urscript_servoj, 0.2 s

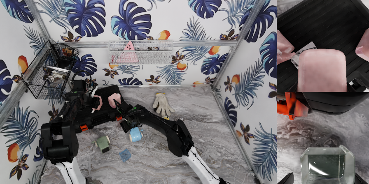R joints 49 146 130 -58 6 14, 384 96 22, 25 12 -96, 54 -84 3, 80. L joints 5 109 90 -39 12 17, 486 320 142, 53 -14 -84, -25 -97 0, 54. Camera -96 56 872, 67 -1 -74, -2 -100 0
servoj([0.8482, 2.5448, 2.2627, -1.0133, 0.1101, 0.2467]) # right
rq_move(35) # right
servoj([0.0833, 1.9016, 1.5710, -0.6740, 0.2013, 0.2936]) # left
rq_move(107) # left

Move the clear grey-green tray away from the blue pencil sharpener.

servoj([0.8457, 2.5587, 2.2614, -1.0085, 0.1099, 0.2474]) # right
rq_move(34) # right
servoj([0.0833, 1.9016, 1.5710, -0.6740, 0.2030, 0.2936]) # left
rq_move(220) # left
